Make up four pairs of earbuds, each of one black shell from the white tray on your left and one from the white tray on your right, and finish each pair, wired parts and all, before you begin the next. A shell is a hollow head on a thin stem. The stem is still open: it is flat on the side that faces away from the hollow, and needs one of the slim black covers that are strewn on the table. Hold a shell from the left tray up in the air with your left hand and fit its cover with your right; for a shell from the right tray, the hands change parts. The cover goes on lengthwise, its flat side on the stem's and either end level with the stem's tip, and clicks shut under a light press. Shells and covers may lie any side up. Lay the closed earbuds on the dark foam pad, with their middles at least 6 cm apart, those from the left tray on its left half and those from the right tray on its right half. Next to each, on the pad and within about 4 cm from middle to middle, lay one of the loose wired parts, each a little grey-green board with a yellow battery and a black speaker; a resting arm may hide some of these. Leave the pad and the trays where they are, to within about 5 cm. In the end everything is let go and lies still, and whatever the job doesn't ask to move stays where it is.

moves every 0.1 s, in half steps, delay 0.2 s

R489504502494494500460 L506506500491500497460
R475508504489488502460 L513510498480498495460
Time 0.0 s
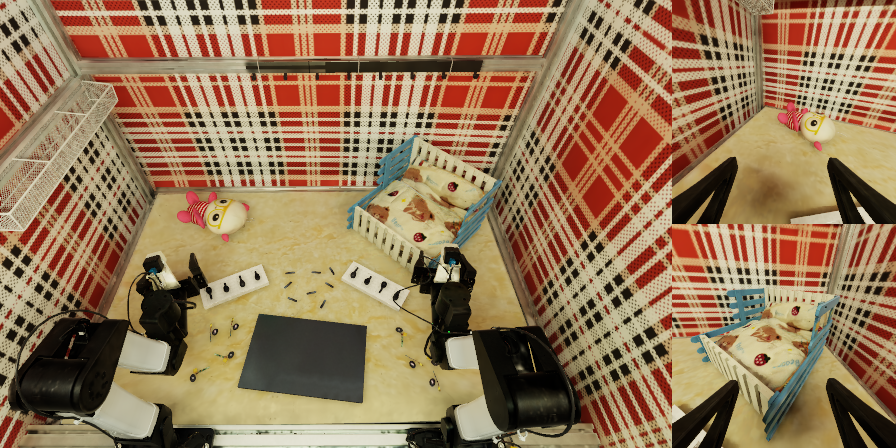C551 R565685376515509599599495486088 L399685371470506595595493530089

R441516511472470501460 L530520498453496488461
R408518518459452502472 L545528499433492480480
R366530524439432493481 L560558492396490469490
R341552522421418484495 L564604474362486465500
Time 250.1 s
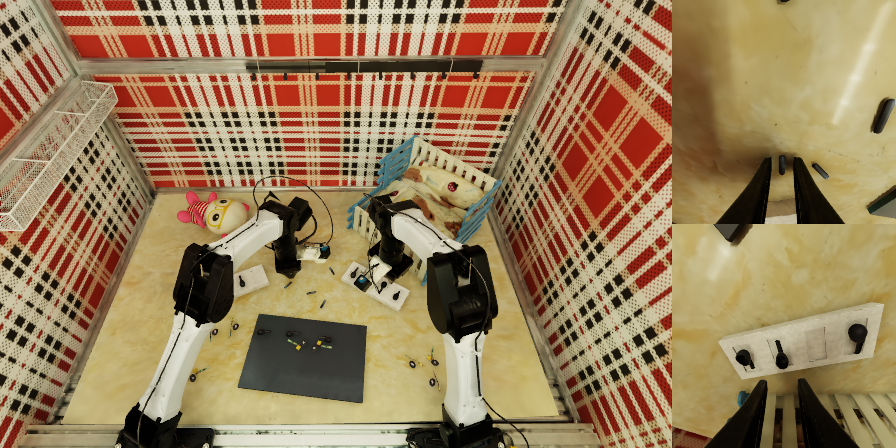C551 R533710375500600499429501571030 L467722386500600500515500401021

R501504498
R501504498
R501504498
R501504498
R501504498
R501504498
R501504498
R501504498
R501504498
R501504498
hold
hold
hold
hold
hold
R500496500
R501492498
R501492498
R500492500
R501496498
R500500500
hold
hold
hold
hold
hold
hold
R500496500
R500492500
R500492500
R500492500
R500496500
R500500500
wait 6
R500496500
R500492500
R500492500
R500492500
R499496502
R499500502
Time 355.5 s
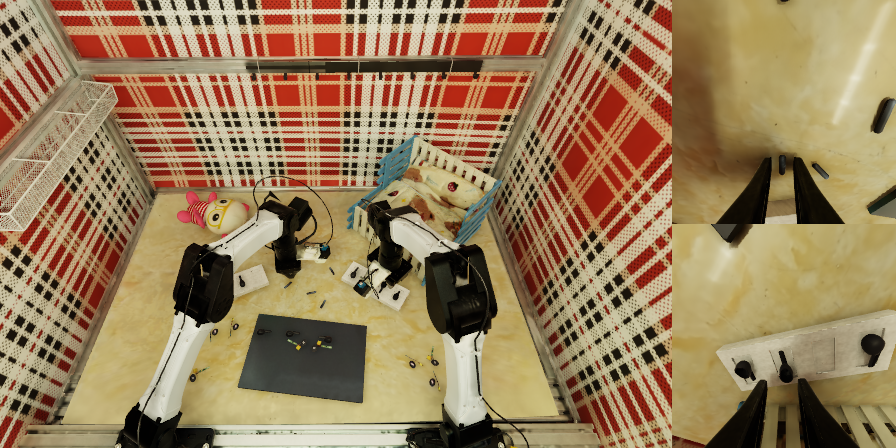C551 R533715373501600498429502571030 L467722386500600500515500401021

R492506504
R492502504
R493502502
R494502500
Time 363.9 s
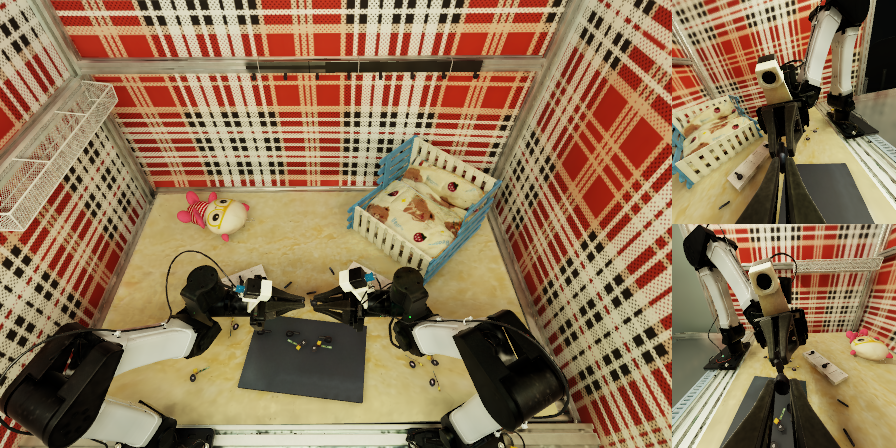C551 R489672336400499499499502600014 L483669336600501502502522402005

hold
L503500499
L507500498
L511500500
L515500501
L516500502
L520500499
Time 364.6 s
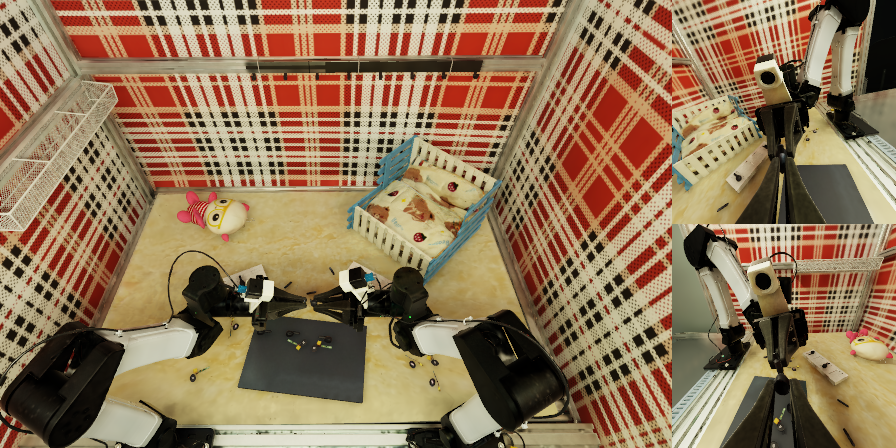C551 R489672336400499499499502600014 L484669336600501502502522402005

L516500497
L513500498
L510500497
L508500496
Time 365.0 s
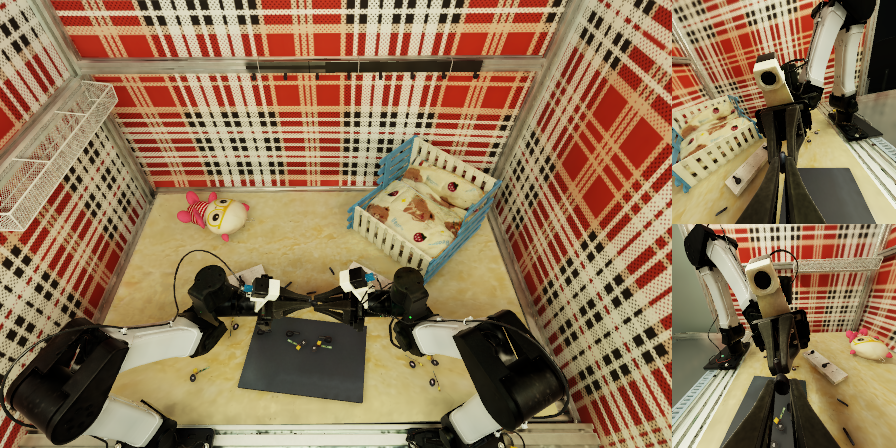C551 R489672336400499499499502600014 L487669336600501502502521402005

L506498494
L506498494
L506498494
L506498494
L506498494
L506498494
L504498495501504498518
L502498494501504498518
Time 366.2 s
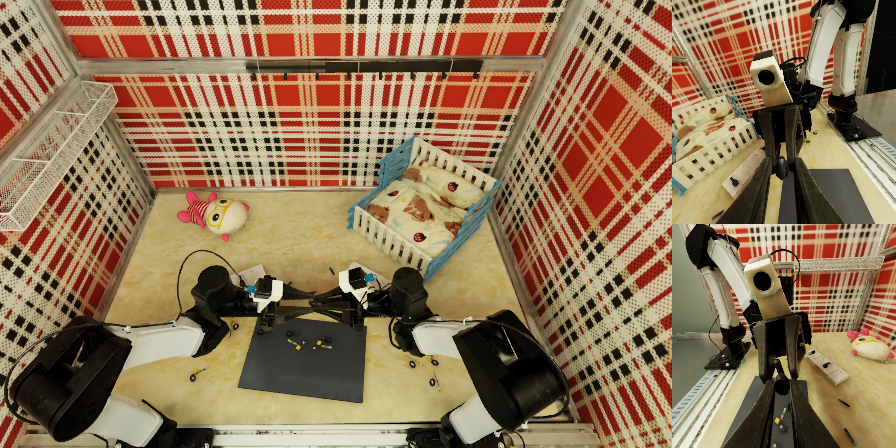C551 R488672336400500499499502600014 L488669336600501501501521402021

R526500503 L446498498
R538500501501500498500 L425498495
R543512498502504484500 L418506492499492510500
R541520491503504469500 L425512490497484520500
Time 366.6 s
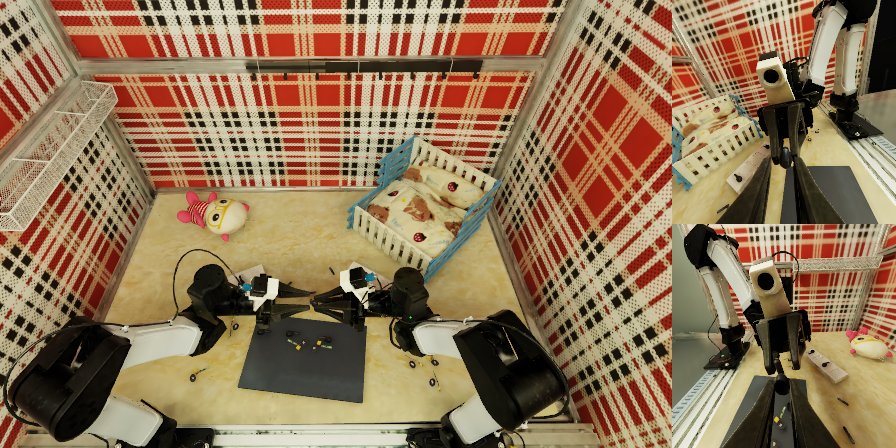C551 R490673336400500500500502600014 L484670337600501503503521402021

R539550486501512437500 L427536495486462544496
R541580493498520410500 L424572505473442563500
R551620493498530376500 L412608521451416582500
R568652488498538346500 L396630535435398592500
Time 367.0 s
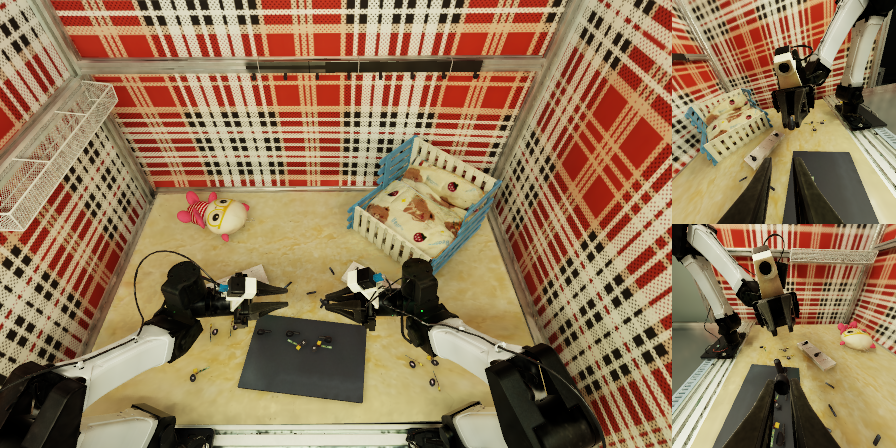C551 R495672337401512505505497600014 L473667337598510515513524404019

R583672477501538324500 L382644534418386594500
R602678475506538311500 L368648531407378592500
R618674485510534325500 L356640529398372582500
R626664498511532345500 L349630524395366573500
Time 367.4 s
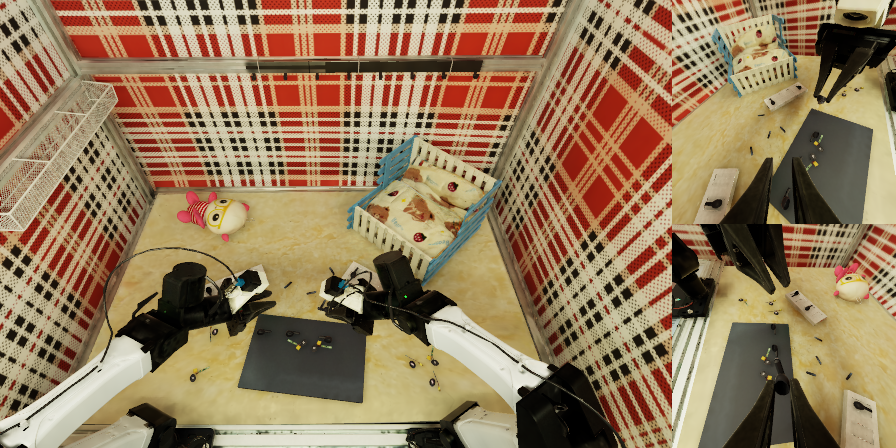C551 R496686336425563520516487598014 L463679342572552546547512413018

R612624508514524384500 L351624512396368558500
R581580516516518421500 L357614502398372546500
R546534519515514459500 L377604492412388532500
R526514518511510481500 L402592482427406521500
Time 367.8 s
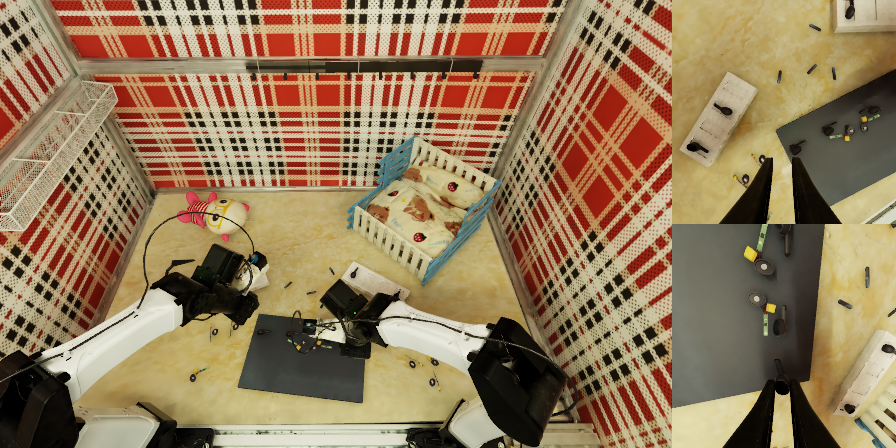C551 R509712333490596526509475596014 L447698349520592533587499451018

R513504511505508491500 L435566473452436510500
R508504507502504494500 L459544473468458506500
R506504502 L478518479484476503500
R504504501 L486508485489484500500
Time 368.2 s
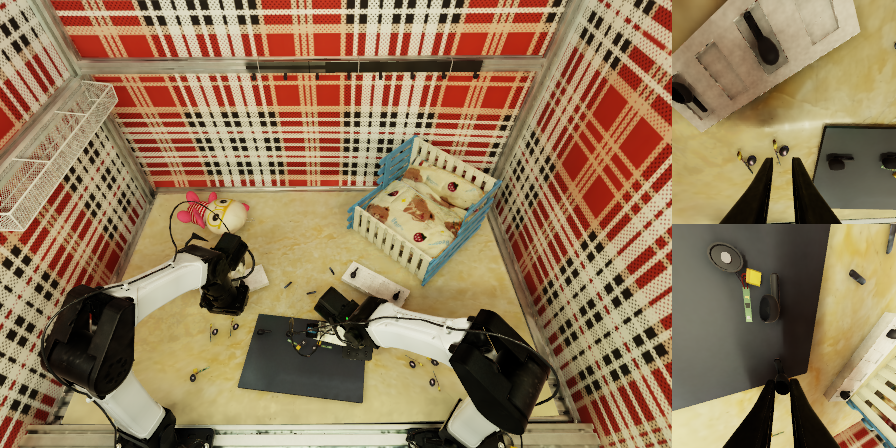C551 R513715335502595531508468595014 L434713350500600504600501491018

R502502501 L488504487492488499500
L490504488492490499500
L490504488492490499500
L490504488492490499500
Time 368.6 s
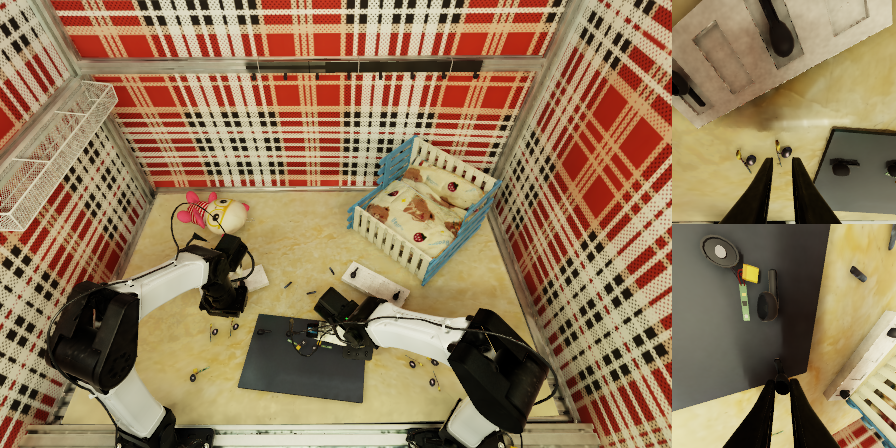C551 R513715335504595532508468594014 L433714349499600502600501496018

L489502490494492500500
L493502491496496501500
L496500492
L499500496
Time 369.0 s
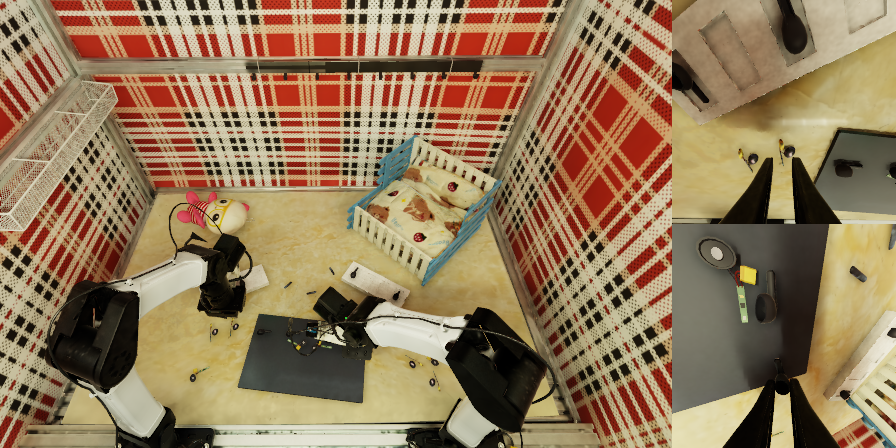C551 R513715335504595532509468594014 L432714348499600500600501499018

hold
hold
hold
hold
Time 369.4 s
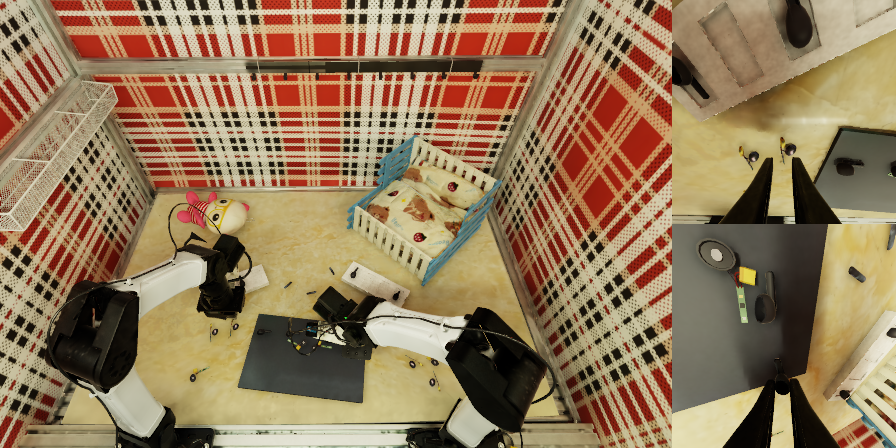C551 R513715335504595532509468594014 L432714348499600499600501500018

R500504500 L499500504500498500500
R500508500 L500502506
R500512500 L500502513500494500500
R500514500 L498502518500494500500
R503512499 L498506516503494499500
R503510499 L499510510
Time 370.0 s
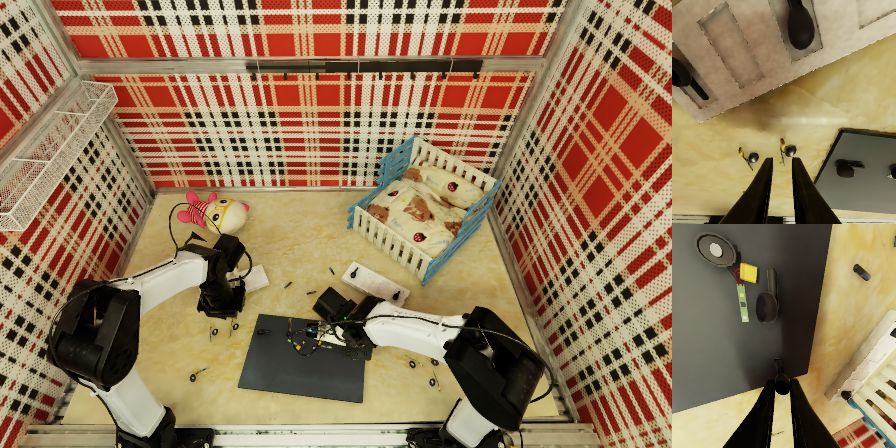C551 R513716335505595531509469595014 L432715348499600498600501501018

R503510497500500500514 L501520504
R505510498500500500513 L501530503
R505506498500500500508 L500536500
R506504496 L499536497
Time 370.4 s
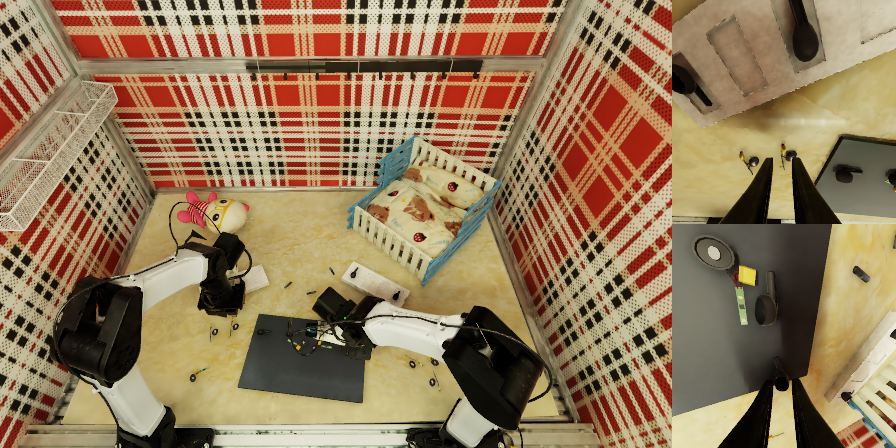C551 R513716335504595531509468594022 L432715350499600499600501503018

R506482496 L500526500
R506458496 L500520500
R510442495499504502500 L500514500
R515430495499506504500 L499512497
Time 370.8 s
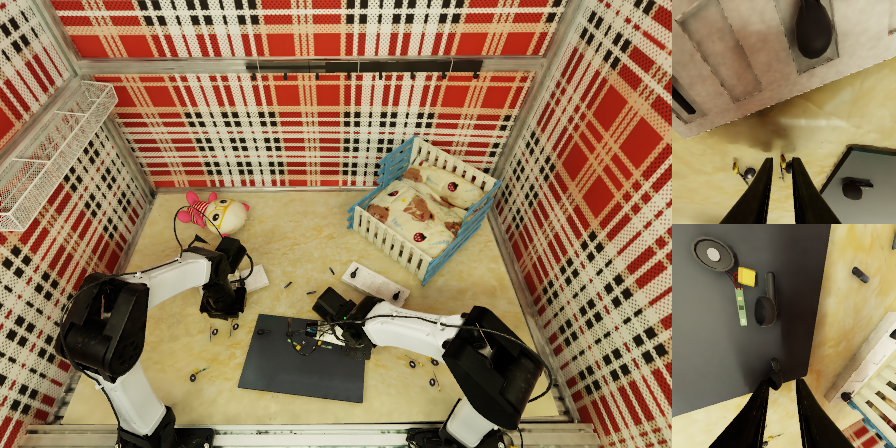C551 R513716335505595531509469595026 L432719350499600498600501503018

R550446480490518505500 L499512497
R583470464482526504500 L498512495
R633492444468544506495 L498512495
R664510421459552509495 L498508495
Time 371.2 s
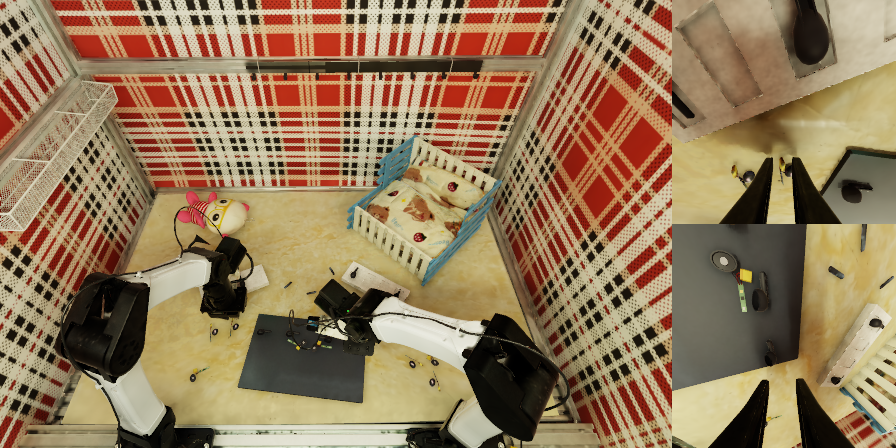C551 R516707335504595531513469594026 L432719350499600499600501503018

R666526411455554514493 L498504499
R647534410456548516495
R597542424464530517500
R560544441473514516500
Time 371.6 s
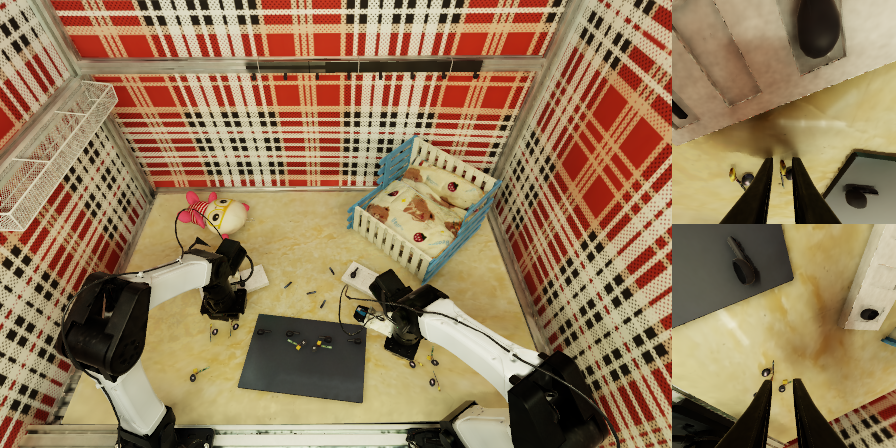C551 R542708328507599515545484588019 L432721350499600499600501503018

R521534459482498515500
R500522477492494512500
R491510488499492510500
R490506492499494508500
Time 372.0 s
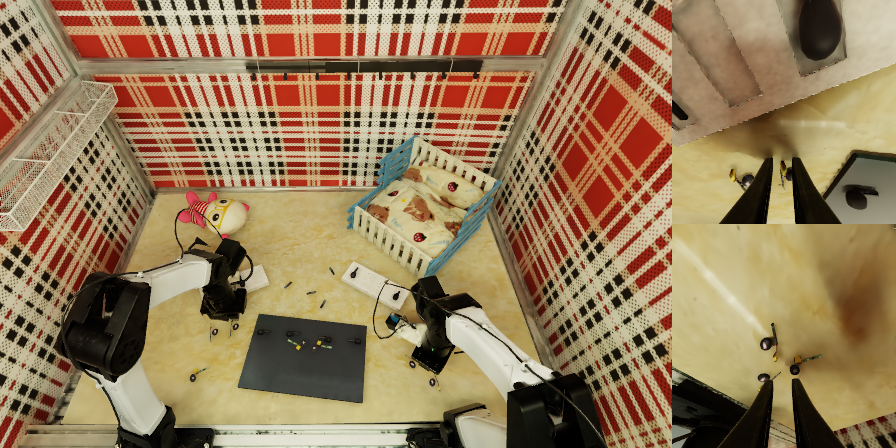C551 R554714320504600500557497582018 L431721350499600499600501503018

R493506491497494508500
R493504489497494508500
R493504489498496506500
R495504490498496506500
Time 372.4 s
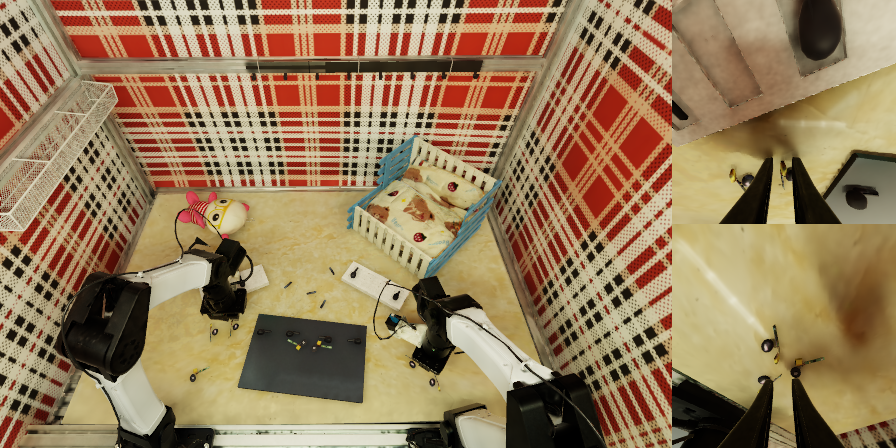C551 R554714320503600500556498583018 L431721350499600499600501503018

R498502495
hold
hold
hold
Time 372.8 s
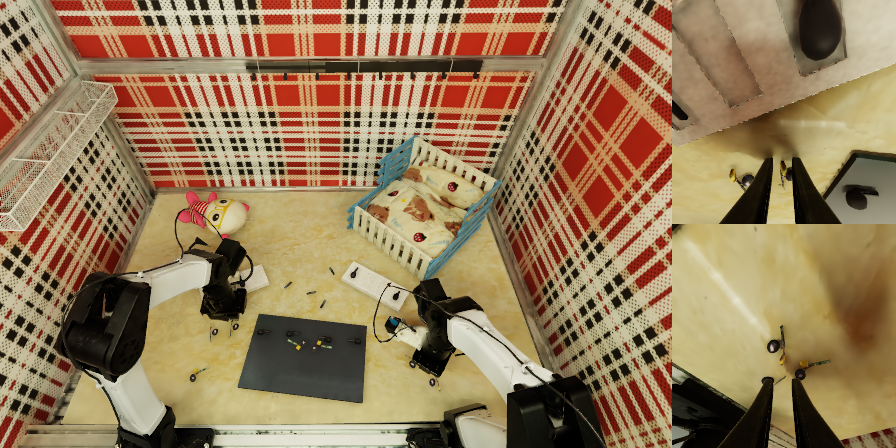C551 R553715319500600499555500584018 L431721350499600499600501503018

hold
hold
R497500501 L500500500500500500495
R494500504 L500500500500500500495
R491502507 L500500500500500500493
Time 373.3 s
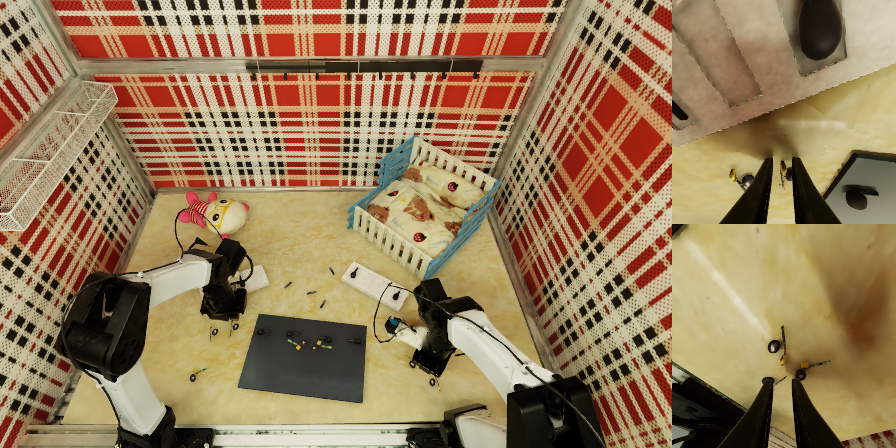C551 R553715319500600499554501584018 L431721350499600499600501503017

R490502511 L500500500500500500494
R490508511 L502500501500500500495
R492512510 L500500500500500500495
R492518510 L500488500500500500495
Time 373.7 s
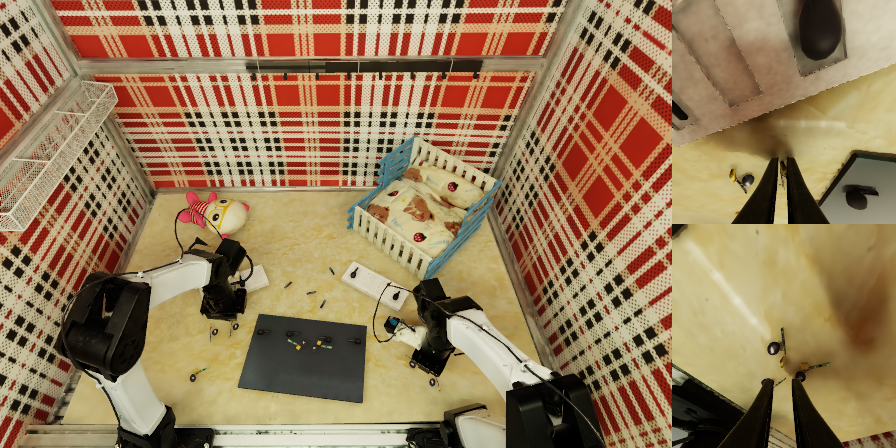C551 R553715320500600499554501584018 L431721350499600499600501503006

R495526507 L500476500
R496530501 L501444503
R495528502 L503412503
R496518505 L513400505504516499506
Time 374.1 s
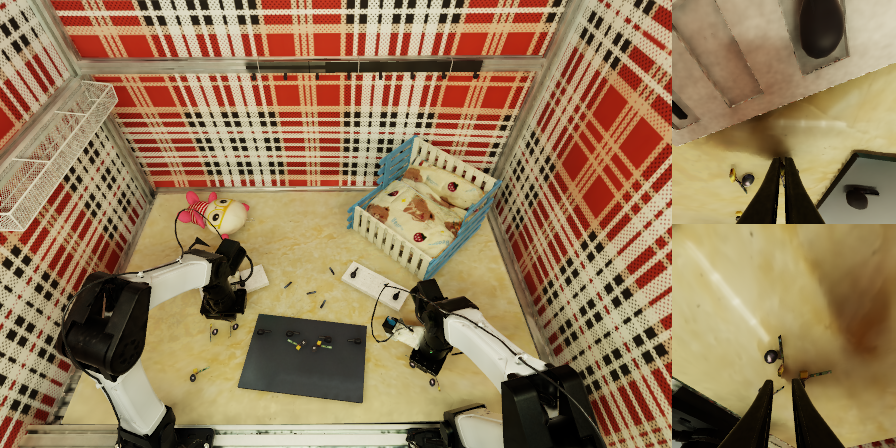C551 R552718320500600499554501584018 L431720349499600498600501503004

R495512507 L522404497505532498500
R496508505 L540436478503566499500
R497506501 L555462465500594500500
R496504499 L571474457500624500500
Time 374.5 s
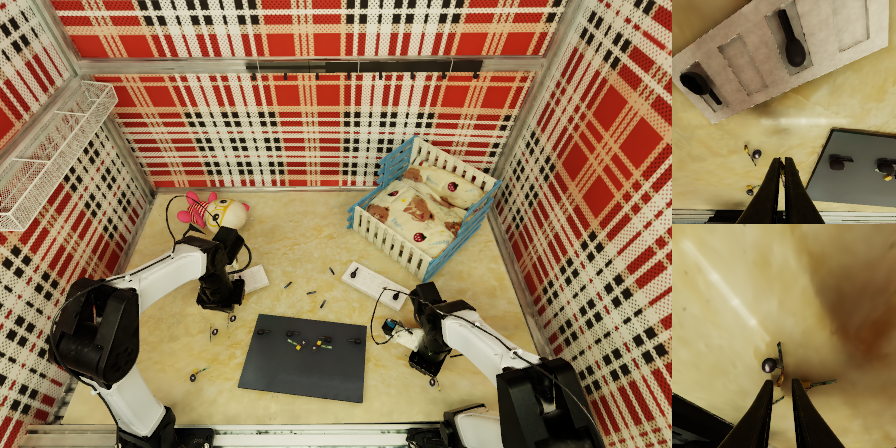C551 R552720321500600500554500584018 L433710350499600498600501497004

R497504497 L579476458503642497500
R497504497 L581478459506654496500
R499504497 L583480459506660496500
L576494461506652496500
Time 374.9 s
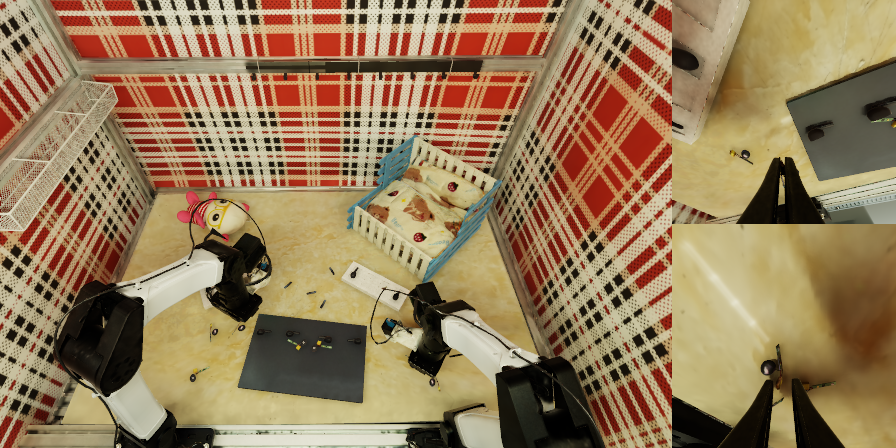C551 R552721321500600500554500584018 L444709344497600496582500442004

L570506466504642495500
L555518477504614495500
L543530486503592497500
L527530495503560497500
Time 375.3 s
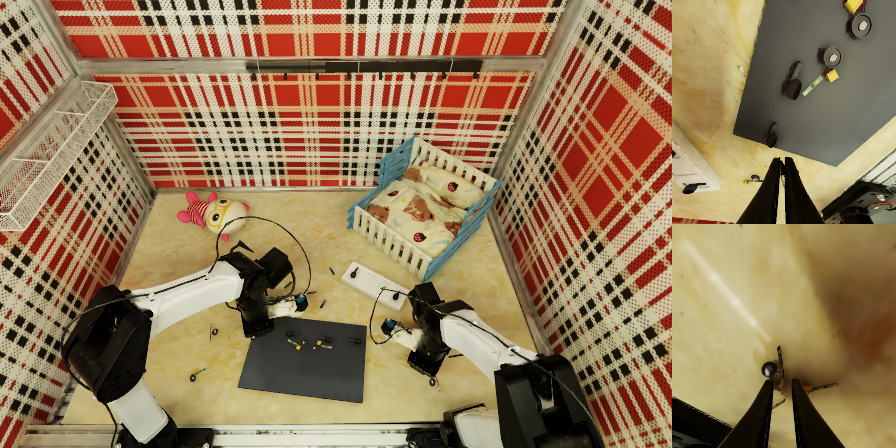C551 R552721321500600500555500584018 L456709337497600497523498403004

L517524500503538497500
L513510505506522496500
L513502505505514498500
L512500502503510497500
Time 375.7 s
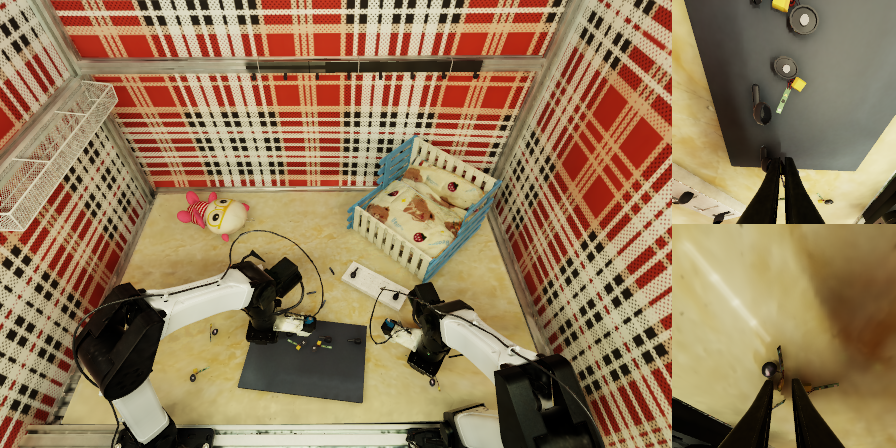C551 R552721321500600500555500583018 L459714335497600498495498400004

L510498501503508499500
L508498501503506499500
L508498501503506499500
L506498500
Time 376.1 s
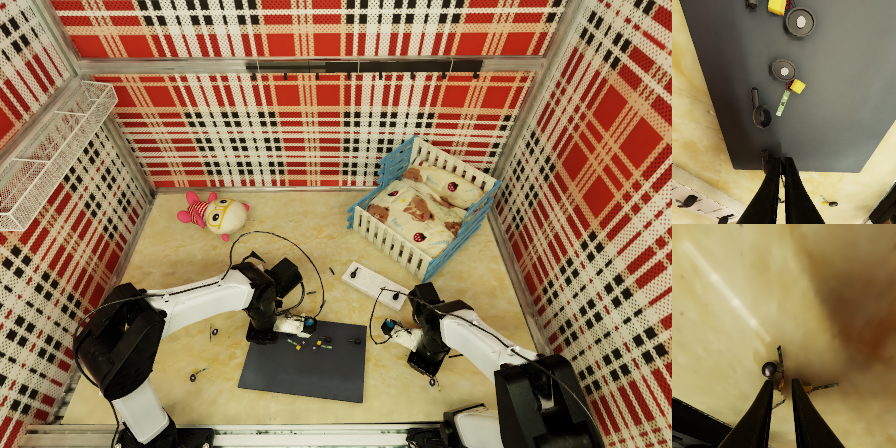C551 R552721321500600500555500583018 L460714336498600499492498400004

L504498501
hold
hold
hold
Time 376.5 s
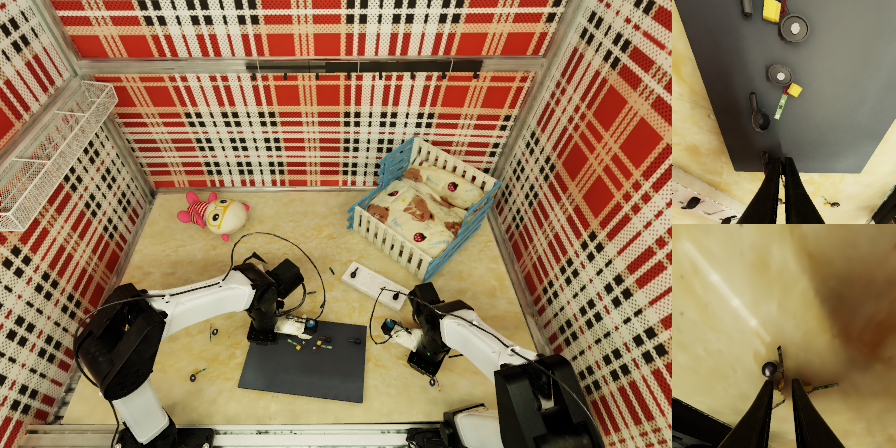C551 R552721321500600500555500583018 L460714335498600499490499401004

hold
R500500500500500500495 L500502500
R500500500500500500495 L500508500
R500500500500500500493 L500518500
R500500500500500500494 L499528497
R500500500500500500495 L499528497
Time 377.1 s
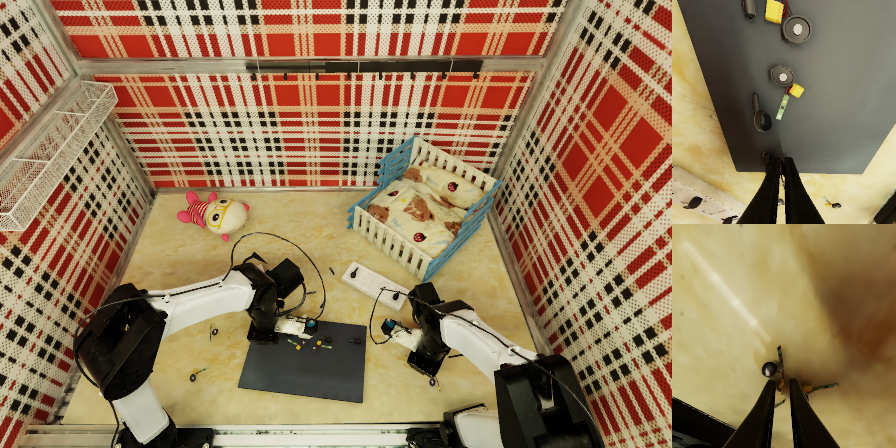C551 R552721321500600500555500583012 L461715336498600500489500401004

R500500500500500500495 L500524500
R500488500 L502514501
R500476500 L500508500
R500442500 L499508497499500502514
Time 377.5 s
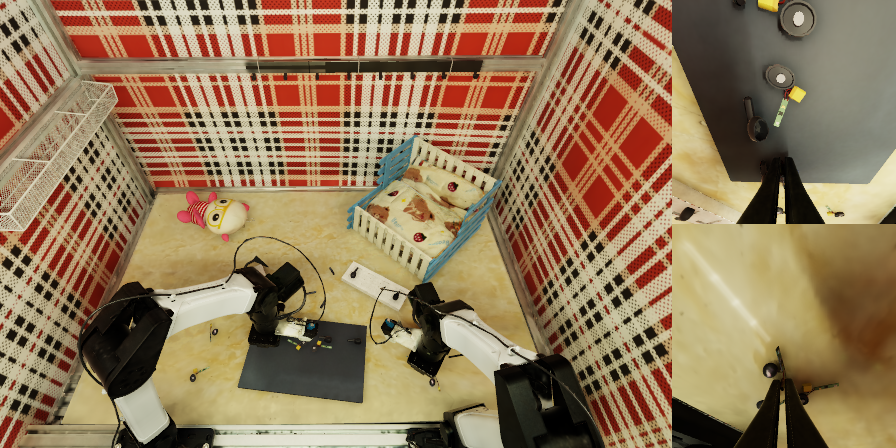C551 R552721321500600500555500583004 L461718336498600500489500401004

R499412502 L497506497499500502510
R499404508504500499506 L497504497497500501505
R501420498 L497500497
R504452484494500498500 L497474497
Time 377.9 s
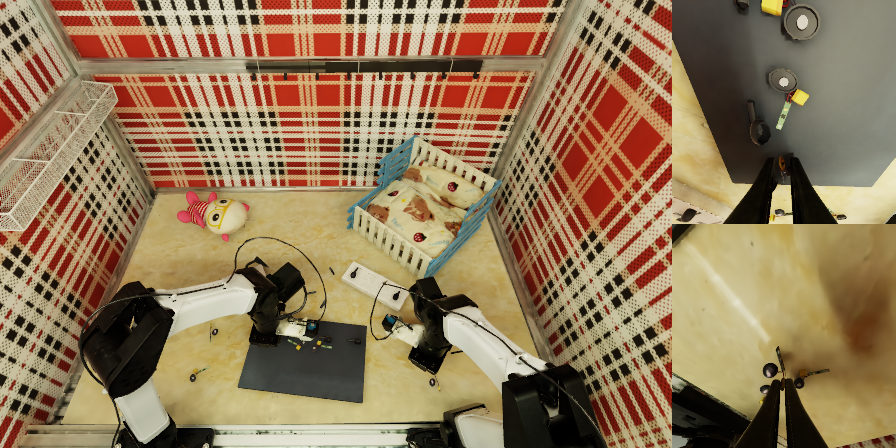C551 R551714322499600501555499583004 L461718336498600500489500401014

R504474484492500497500 L498450499
R480482495 L496428505500492500500
R457484508500498500500 L494410511503488497500
R410486521502496501500 L474424520503462497500
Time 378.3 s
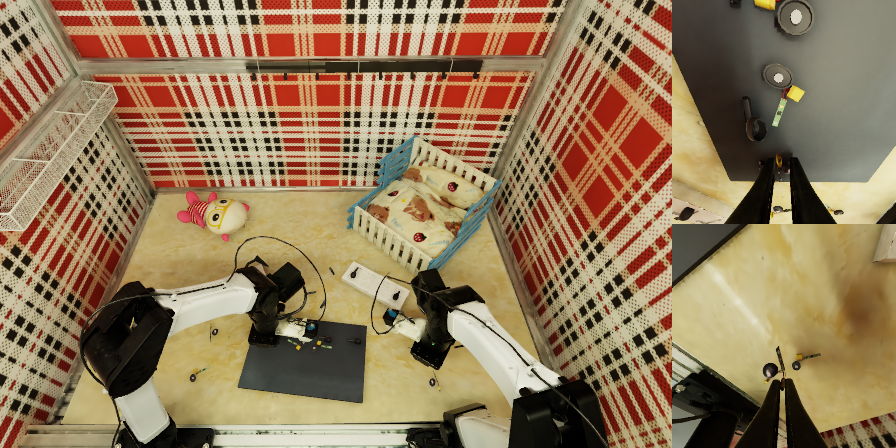C551 R551708321500600499554501584004 L460717335497600499489499401014

R379490529504498501500 L453444526501438498500
R354502539506500502500 L422466544500402500516
R346512545508506503500 L410476557501376498516
R372522543509510505500 L404476567503358497509
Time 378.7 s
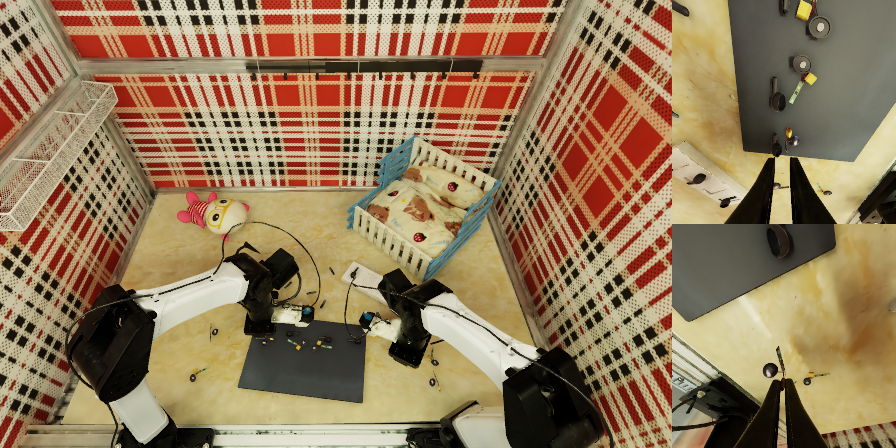C551 R537708321502600496546502589004 L457709339497600499506500400017

R397526538509510505500 L402476571505348498500
R439518529508512507500 L403476576505344498500
R463508525508510507500 L403480576505340498500
R477498522508508507500 L402492573501340498500
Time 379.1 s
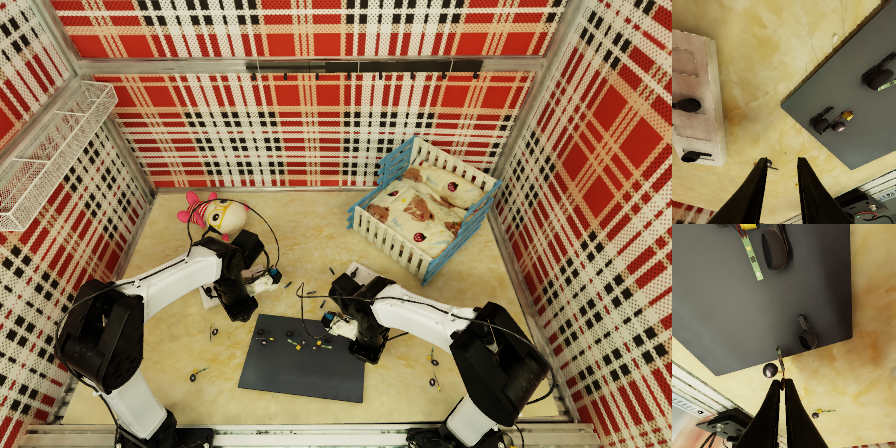C551 R518714324503600496544502590004 L439708349498600498568501426029

R483494517507506505500 L401500569499340497500
R486492514505504504500 L414506563501356498500
R489492513 L425512556501370498500
R490492511 L449510541501402498500
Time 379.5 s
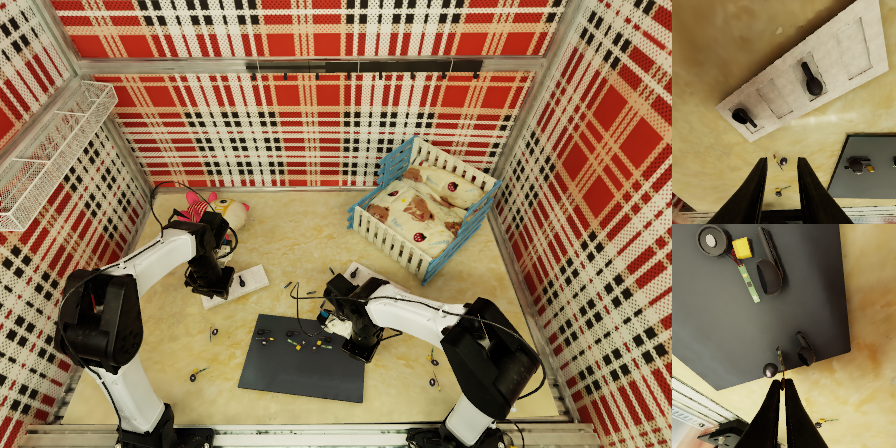C551 R516715326502600498547501588004 L422708360498600498600502496029

R490492511 L465508532503426499500
R490494511 L484500522505454498500
R493494508 L493494519505472498500
R496498505 L496492516505482498500
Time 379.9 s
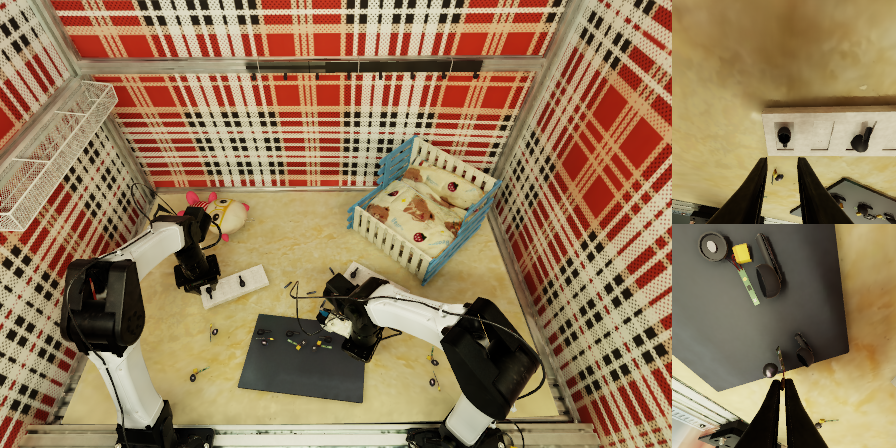C551 R515715326501600498547501588004 L414711365499600496591503541029

L495492513503488499500
L495492513503490499500
L495492513503492499500
L497492509503494499500
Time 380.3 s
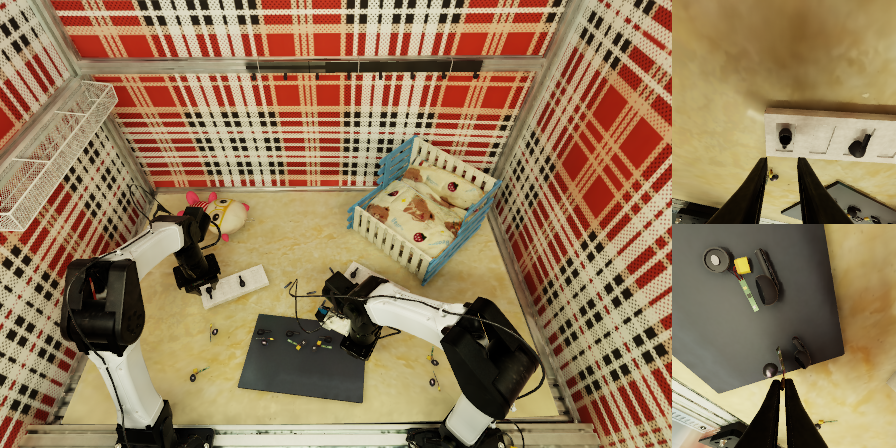C551 R515714327500600499548500588004 L414711365499600497588502547029

L496496505
hold
hold
hold
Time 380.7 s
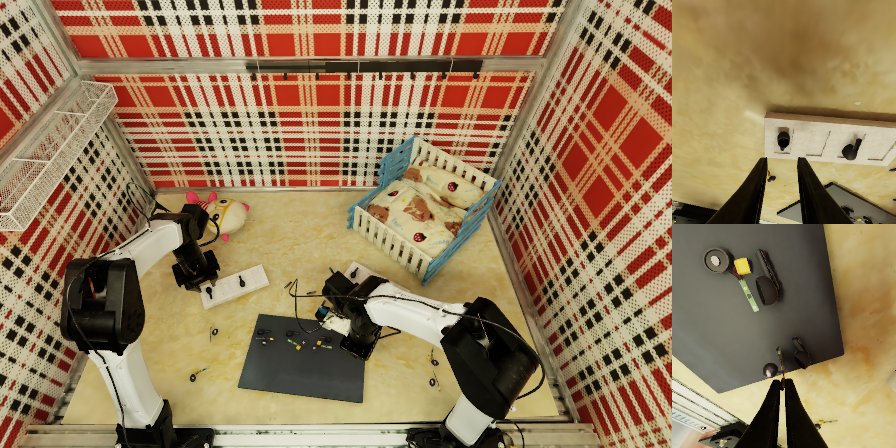C551 R515714327500600499548500588004 L413710367500600498587501550029

hold
R500504500
R500508500
R500520500
R501528498
R504530495
R507528492
